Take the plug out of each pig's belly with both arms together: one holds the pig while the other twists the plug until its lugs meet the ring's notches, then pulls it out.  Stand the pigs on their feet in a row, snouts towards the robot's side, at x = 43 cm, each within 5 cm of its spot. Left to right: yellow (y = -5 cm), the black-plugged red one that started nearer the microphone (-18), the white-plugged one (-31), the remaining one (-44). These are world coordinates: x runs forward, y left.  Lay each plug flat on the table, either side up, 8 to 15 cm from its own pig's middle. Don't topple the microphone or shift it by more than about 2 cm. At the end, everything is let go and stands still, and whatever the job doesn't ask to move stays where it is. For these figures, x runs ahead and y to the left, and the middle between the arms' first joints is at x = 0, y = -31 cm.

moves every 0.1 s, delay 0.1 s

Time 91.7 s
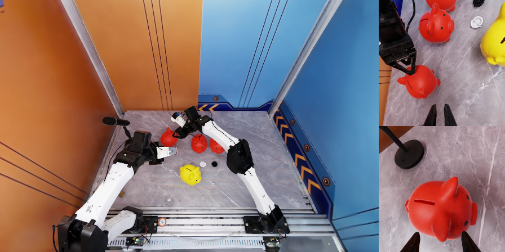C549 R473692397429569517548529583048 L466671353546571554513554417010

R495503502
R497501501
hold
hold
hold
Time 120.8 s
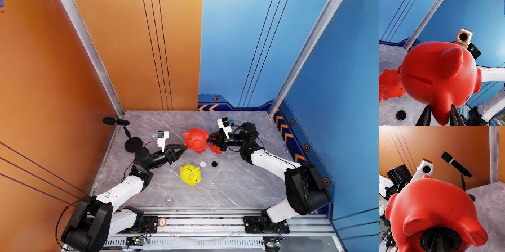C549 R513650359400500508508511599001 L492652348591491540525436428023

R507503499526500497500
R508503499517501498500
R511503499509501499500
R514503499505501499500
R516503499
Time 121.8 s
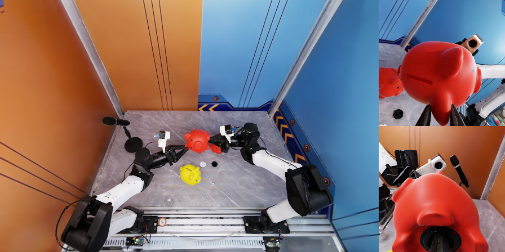C549 R515650356400500503503485599001 L493652346593491537523436427023

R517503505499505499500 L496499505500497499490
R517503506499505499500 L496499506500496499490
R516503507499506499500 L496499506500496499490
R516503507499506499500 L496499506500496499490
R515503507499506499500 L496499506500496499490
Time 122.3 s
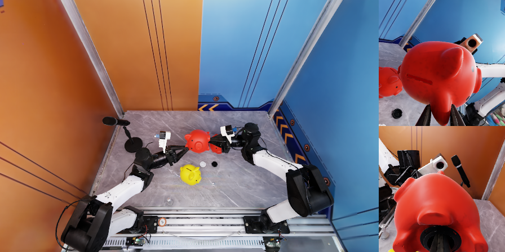C549 R517650356400500503503485599001 L494652346593491536522436426023

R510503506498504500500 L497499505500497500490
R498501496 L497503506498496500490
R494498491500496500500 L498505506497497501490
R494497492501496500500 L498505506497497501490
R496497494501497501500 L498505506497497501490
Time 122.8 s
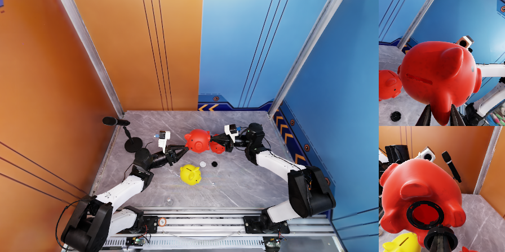C549 R521651359401501510510487599001 L494650346593489535521438425023

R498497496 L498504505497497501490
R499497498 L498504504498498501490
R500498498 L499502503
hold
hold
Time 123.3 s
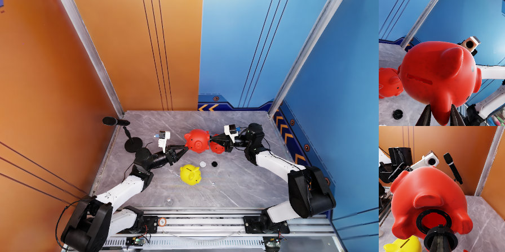C549 R520650358400500509509486599001 L493652347592491538523436427023

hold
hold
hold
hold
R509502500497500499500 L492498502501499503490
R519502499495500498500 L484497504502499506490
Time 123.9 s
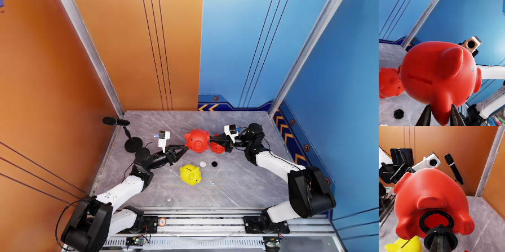C549 R520650358400500508508486599001 L493652347592491539525436427023

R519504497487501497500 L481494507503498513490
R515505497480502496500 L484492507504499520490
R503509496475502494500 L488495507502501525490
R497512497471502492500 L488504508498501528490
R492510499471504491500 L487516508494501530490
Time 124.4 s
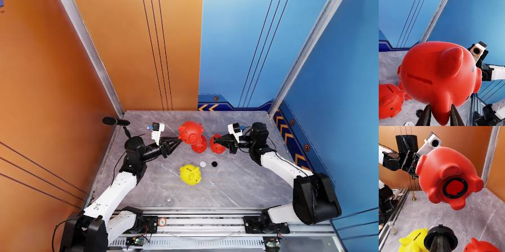C549 R525652356401506508509506599001 L484642354589505546542451424023

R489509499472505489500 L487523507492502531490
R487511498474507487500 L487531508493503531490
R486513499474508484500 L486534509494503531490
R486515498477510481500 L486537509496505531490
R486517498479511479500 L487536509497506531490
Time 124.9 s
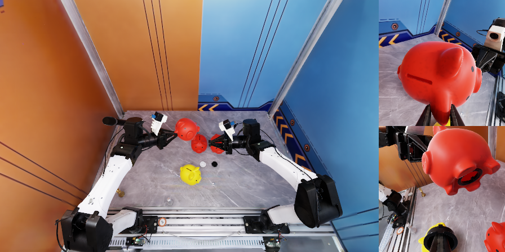C549 R518654354403523509517534593001 L479645361581537546557470424022

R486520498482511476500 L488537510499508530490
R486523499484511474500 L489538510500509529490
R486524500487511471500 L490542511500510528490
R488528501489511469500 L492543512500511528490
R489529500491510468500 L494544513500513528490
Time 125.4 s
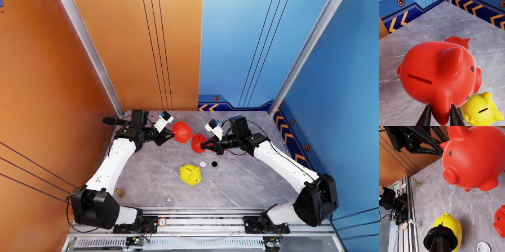C549 R510657352413548511533540586001 L474655368568560542558491419022

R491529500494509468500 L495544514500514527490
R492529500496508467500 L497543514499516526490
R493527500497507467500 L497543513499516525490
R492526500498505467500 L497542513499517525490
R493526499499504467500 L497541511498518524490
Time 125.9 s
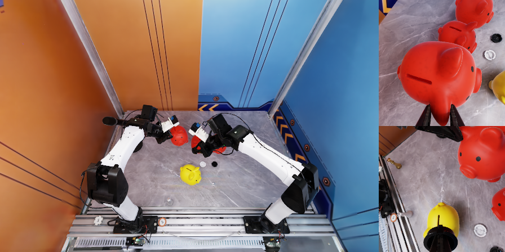C549 R500664349438577513550527582001 L471671378548581535543513411022

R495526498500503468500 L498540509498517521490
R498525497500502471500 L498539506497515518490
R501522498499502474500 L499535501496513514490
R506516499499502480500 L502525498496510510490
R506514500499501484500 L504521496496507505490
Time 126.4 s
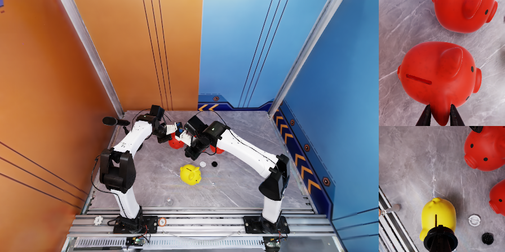C549 R494669348461591514555511583001 L468683383534589529525521406022

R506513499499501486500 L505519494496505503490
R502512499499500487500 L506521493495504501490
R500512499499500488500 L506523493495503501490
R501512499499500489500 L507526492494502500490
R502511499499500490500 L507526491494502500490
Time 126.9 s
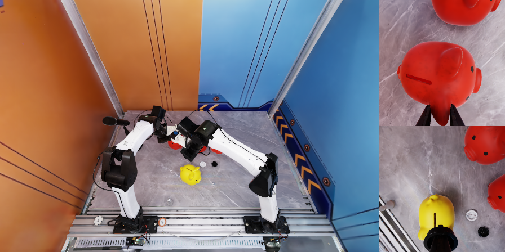C549 R492671347472595514555504583001 L468686384531590529520524405022

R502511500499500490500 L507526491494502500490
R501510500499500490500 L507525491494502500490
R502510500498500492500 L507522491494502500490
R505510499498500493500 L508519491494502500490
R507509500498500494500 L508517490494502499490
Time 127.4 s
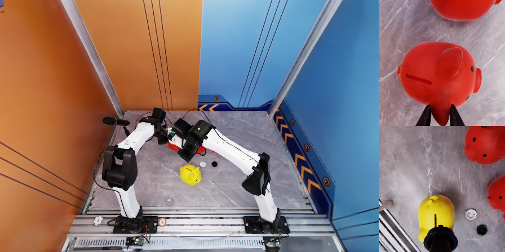C549 R491672347476596514555502584001 L467689385531591529519524405022

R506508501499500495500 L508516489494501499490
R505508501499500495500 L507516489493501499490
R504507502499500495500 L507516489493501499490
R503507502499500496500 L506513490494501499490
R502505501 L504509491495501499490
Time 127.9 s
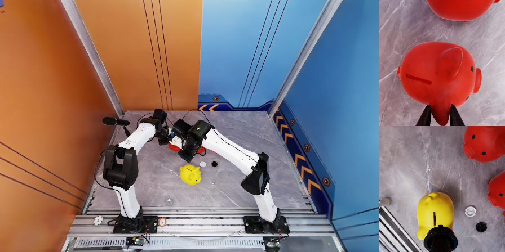C549 R492673347480597513555500583001 L469692384531591527517522404022

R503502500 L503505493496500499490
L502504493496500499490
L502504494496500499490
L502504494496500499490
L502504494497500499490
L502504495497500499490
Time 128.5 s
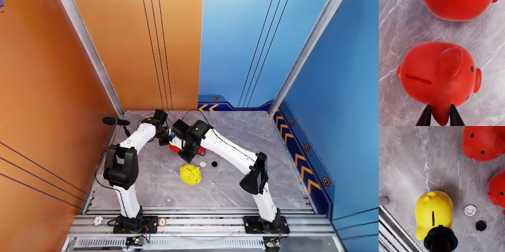C549 R492674347481597512555500583001 L469692384531591527518522404022

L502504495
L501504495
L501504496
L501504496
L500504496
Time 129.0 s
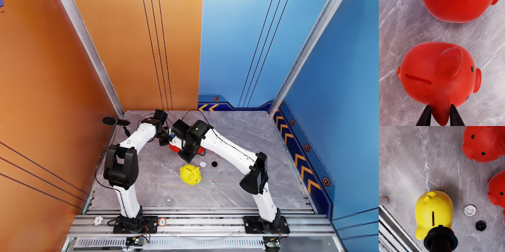C549 R492674347481597512555500584001 L469692384532591527518522404022

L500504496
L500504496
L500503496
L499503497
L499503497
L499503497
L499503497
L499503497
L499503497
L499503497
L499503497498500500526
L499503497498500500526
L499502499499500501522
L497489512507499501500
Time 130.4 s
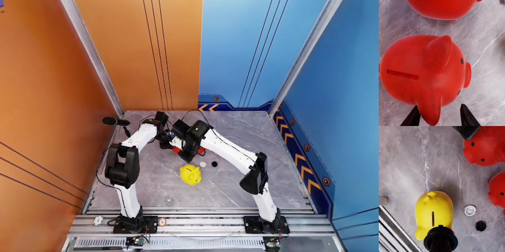C549 R492674347481598512555500584001 L470698377532594513517508402047

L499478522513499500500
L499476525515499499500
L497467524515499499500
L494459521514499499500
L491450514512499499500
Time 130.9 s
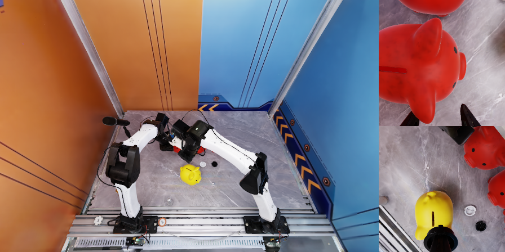C549 R492674347481598512555500584001 L470695379532593517517512402047

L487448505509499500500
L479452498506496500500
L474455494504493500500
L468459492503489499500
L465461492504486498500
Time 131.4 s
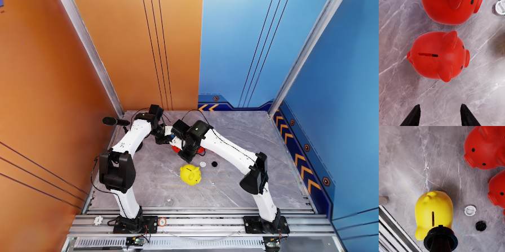C549 R492674347481598512555500584001 L464678378532591524523518404047

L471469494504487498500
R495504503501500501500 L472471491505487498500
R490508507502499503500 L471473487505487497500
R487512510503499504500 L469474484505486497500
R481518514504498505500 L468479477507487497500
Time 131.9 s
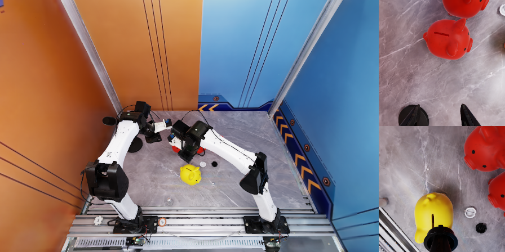C549 R491676348480597513555500584001 L452667374530589534539521410047

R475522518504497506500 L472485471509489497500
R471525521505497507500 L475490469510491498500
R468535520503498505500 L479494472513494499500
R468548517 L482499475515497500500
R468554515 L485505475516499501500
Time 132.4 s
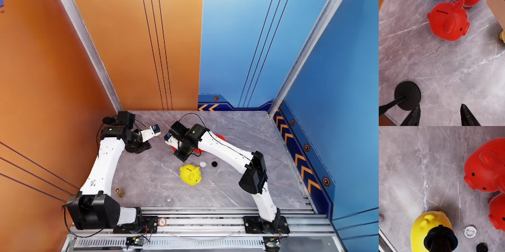C549 R483682354473594518553499585001 L443665357527586544550526418047

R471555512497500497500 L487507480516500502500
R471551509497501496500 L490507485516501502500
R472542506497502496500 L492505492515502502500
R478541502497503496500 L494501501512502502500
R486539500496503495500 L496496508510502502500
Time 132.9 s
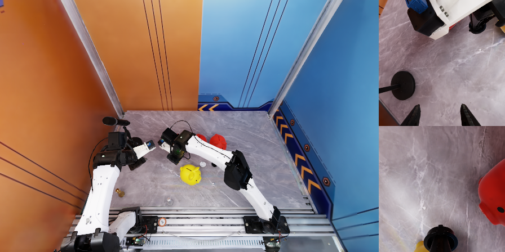C549 R473699357476596516552499585001 L439671346525581554551536422047

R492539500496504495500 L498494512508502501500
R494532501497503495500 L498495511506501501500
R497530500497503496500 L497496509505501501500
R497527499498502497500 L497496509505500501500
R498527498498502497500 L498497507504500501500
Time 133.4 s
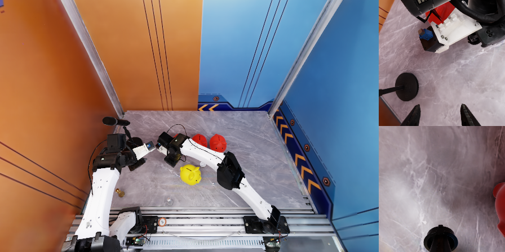C549 R471706357478597514554500584001 L439670347525578557550540423047

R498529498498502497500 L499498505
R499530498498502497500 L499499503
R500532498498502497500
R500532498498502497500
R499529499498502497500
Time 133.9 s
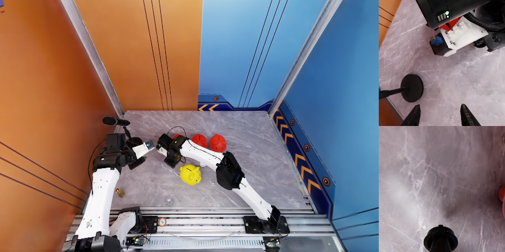C549 R471710357479597513554500584001 L439669349525577559549542424047

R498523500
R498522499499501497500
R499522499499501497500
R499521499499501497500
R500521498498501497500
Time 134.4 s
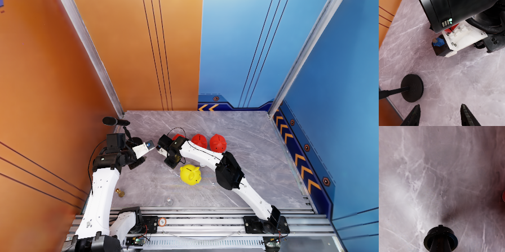C549 R470711358478597514554500584001 L439669349525577559549542424047

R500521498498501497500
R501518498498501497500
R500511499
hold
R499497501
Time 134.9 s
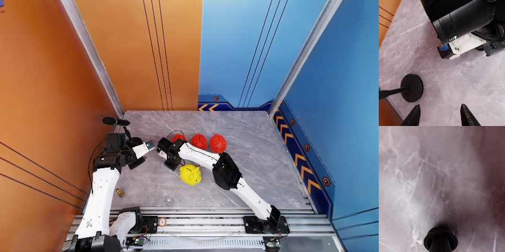C549 R471717357482598512555500584001 L439669349525577559549542424047

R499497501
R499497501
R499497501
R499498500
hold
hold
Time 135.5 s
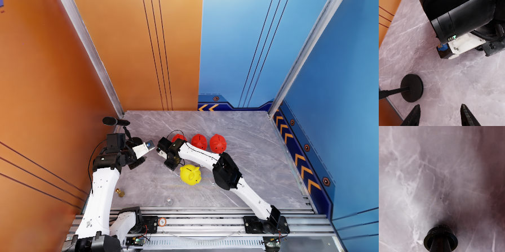C549 R470716357481597512555500584001 L439669349525577558549542424047

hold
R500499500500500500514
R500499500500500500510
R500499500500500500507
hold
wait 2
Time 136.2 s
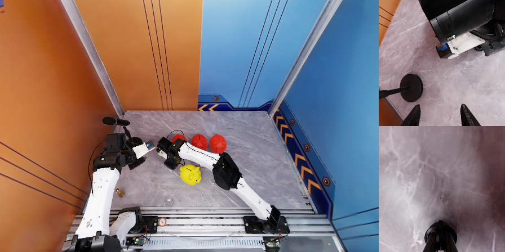C549 R470716357481597513555500584012 L439669349525577558549542424047

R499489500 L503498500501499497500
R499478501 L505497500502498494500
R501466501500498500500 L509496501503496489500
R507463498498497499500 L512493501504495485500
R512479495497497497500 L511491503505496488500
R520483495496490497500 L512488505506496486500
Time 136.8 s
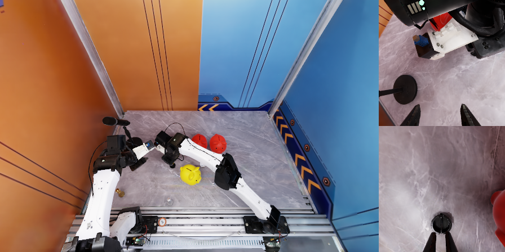C549 R467701359476596516554500584012 L441670348530575559557536426047

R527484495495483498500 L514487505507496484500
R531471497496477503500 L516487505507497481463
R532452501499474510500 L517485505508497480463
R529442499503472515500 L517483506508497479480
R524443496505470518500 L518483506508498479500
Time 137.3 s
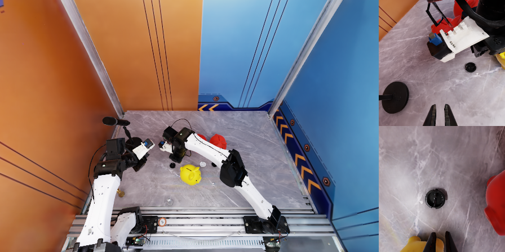C549 R480696358475597504536505593012 L445669348541566564567526431010

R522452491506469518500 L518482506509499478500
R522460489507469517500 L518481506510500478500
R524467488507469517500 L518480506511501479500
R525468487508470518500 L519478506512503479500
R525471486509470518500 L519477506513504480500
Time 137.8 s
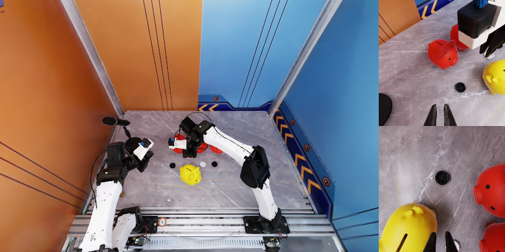C549 R492685355460592498504504600012 L451667349554550568574511434010

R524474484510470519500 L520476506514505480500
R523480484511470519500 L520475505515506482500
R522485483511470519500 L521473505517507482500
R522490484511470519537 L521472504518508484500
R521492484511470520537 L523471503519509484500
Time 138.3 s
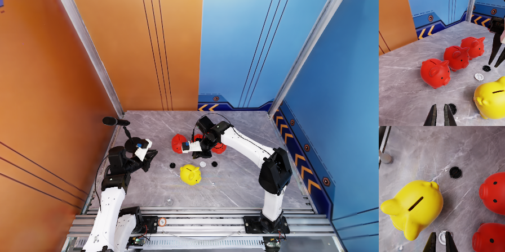C549 R503682351447584491473493596028 L457665350565530570573500432010

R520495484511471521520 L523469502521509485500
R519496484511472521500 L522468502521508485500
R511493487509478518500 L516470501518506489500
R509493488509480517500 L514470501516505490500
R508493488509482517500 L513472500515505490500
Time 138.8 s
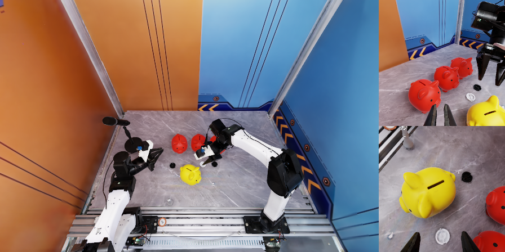C549 R511684349437576483451478584048 L463662352573509568568498427010

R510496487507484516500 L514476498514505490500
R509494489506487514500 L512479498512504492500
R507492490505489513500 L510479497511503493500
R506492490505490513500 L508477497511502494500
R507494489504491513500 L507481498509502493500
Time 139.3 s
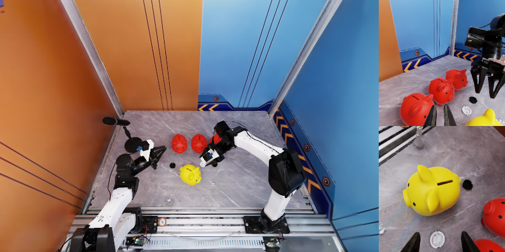C549 R514686348432570479443467576048 L467659352577498564564497423010

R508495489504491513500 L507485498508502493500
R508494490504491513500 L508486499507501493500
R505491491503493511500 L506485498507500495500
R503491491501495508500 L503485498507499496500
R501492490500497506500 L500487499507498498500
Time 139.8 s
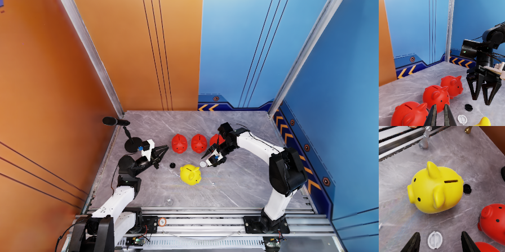C549 R516687347428565477440458568048 L470656351579490561561495421010

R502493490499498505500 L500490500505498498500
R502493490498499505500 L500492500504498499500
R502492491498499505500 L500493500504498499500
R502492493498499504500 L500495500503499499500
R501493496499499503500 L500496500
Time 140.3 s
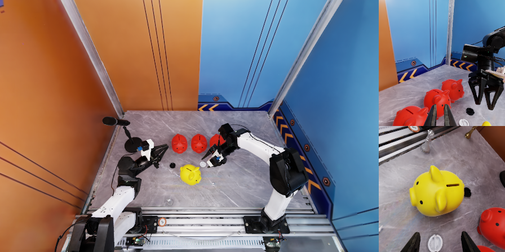C549 R516687346426563476441456568048 L470655351578488562562497421010

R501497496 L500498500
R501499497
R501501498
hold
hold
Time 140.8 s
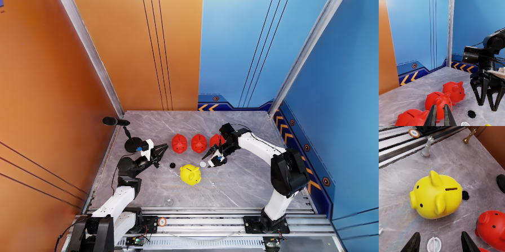C549 R516685345425561475441456568048 L470654351577486562562498422010

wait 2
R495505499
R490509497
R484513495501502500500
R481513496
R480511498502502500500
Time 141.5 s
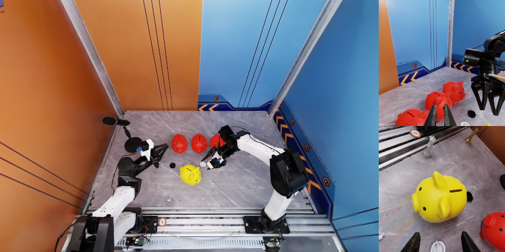C549 R515688342425561474441457569048 L470654351577486562562498422010

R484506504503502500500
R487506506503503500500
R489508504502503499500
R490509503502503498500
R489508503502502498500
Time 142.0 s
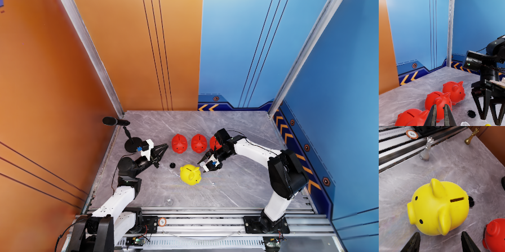C549 R510691341424560474442457569048 L470654351577486562562498422010

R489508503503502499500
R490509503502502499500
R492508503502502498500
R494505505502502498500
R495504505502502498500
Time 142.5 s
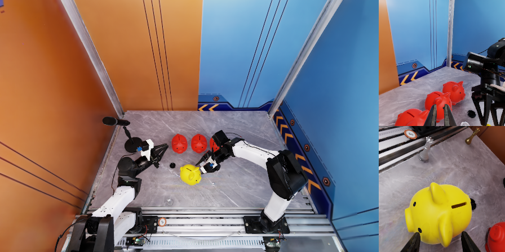C549 R508692340424560475443457570048 L470654351577486562562498422010

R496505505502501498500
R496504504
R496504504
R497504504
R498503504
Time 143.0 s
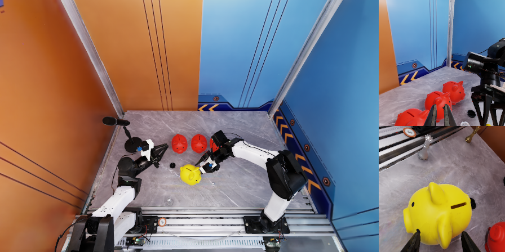C549 R507693340425561476443457569048 L470654351577486562562498422010

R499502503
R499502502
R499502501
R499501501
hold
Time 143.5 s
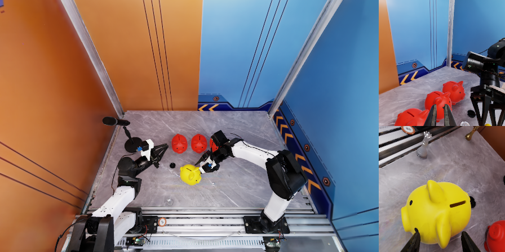C549 R507694341425562477443457570048 L470654351577486562562498422010

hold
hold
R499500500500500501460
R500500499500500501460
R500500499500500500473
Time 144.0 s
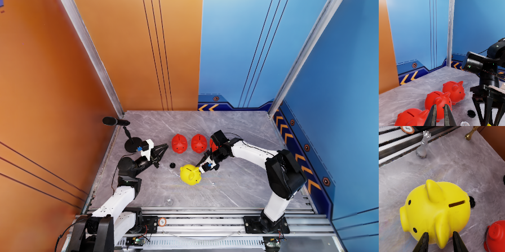C549 R507693341425562477443456569015 L470654351577486562562498422010

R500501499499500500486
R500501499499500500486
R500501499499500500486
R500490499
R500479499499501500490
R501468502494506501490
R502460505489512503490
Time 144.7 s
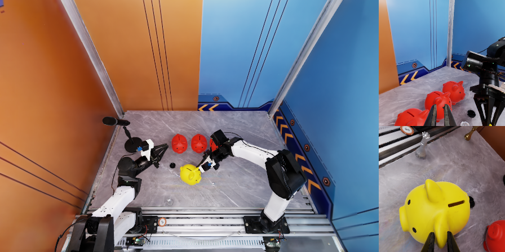C549 R507691342425562477443458571015 L470654351577486562562498422010

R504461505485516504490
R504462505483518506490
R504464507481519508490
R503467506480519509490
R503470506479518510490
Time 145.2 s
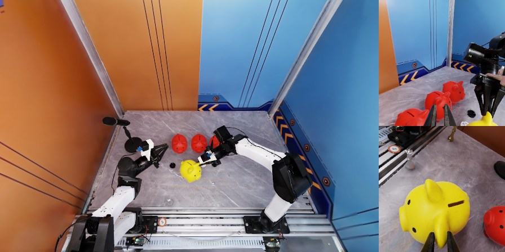C549 R508684344420557482462475589015 L470654351577486562562498422010

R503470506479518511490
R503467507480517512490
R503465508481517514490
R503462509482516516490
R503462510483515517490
